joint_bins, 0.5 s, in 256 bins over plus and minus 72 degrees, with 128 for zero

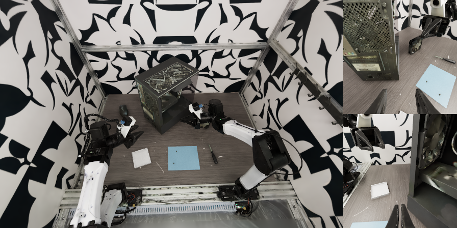R joints 20 96 58 15 -66 -19, 335 -22 238, 5 99 -15, 100 -5 -3, 5. L joints 8 50 43 -25 51 30, 263 206 266, 61 -72 -35, -77 -64 -2, 42. Camera -105 68 887, 60 -4 -80, -5 -100 1

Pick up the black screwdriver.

127 112 123 91 155 128 35 128 120 133 108 124 134 122
